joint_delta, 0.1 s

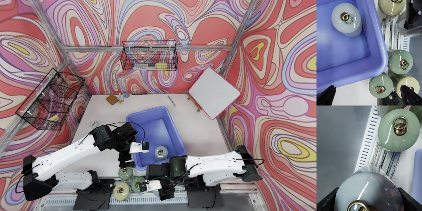R joints 90 70 55 -60 -9 -15, -28 -60 141, -16 26 -95, 96 28 -9, 80. L joints -57 72 69 -70 14 31, 106 67 200, -5 -36 -93, -100 -1 6, 93. Camera -125 -54 881, 64 -1 -77, -2 -100 -1

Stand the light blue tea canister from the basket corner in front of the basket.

R504466477555503508475 L519569510570576607501
